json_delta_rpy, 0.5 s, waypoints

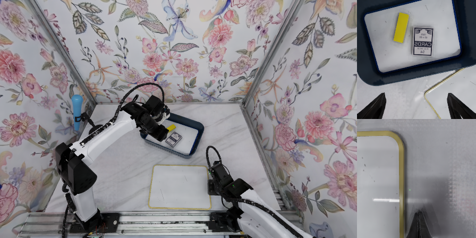R 149 -240 14, 33 7 -94, -1 -100 -8, 0. L 355 38 184, 27 -20 -94, -60 -80 0, 82. Camera -62 -58 794, 64 -1 -77, -1 -100 0

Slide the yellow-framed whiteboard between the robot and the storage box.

{"right": {"position": {"x": 6.3, "y": 3.3, "z": 3.8}, "rotation": {"roll": 1.1, "pitch": -1.6, "yaw": -0.1}}, "left": {"position": {"x": 0.2, "y": -0.1, "z": 0.0}, "rotation": {"roll": 0.1, "pitch": 0.0, "yaw": -0.1}}}
